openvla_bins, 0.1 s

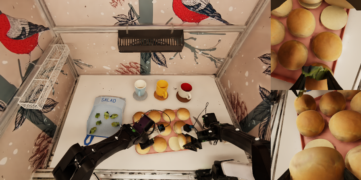R 266 288 830, -77 39 51, 16 -64 75, 70. L 76 270 805, 42 40 82, 34 76 -55, 38. Camera 897, -1 -61 -79

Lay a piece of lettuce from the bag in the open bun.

128 128 128 128 128 128 187 137 130 128 133 136 133 99
